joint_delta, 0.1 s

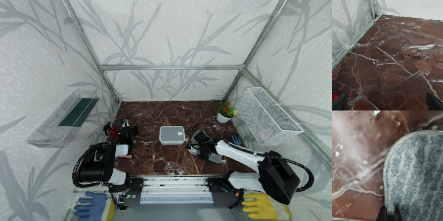R joints 34 79 38 -45 0 -35, 175 -188 21, 4 3 -100, 93 -37 3, 8. L joints 1 89 21 42 -21 -5, 369 366 79, 84 35 -42, 36 -93 -6, 95. Camera -51 59 801, 64 0 -77, 0 -100 0

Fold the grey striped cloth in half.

R439426556396469455492
